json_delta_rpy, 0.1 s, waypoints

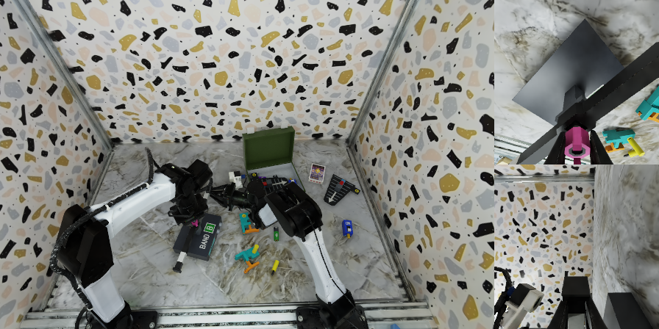R 406 66 97, 28 96 0, 0 0 -100, 16. L 274 109 126, 0 -4 -100, 51 -86 3, 20. Camera -119 -55 884, 64 -2 -77, -3 -100 0

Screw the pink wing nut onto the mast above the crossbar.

{"right": {"position": {"x": 0.0, "y": -0.2, "z": 0.0}, "rotation": {"roll": 0.1, "pitch": -0.1, "yaw": -0.5}, "grip": 0.06}, "left": {"position": {"x": 0.1, "y": 0.3, "z": -8.0}, "rotation": {"roll": 1.1, "pitch": -0.3, "yaw": -34.4}, "grip": 0.08}}
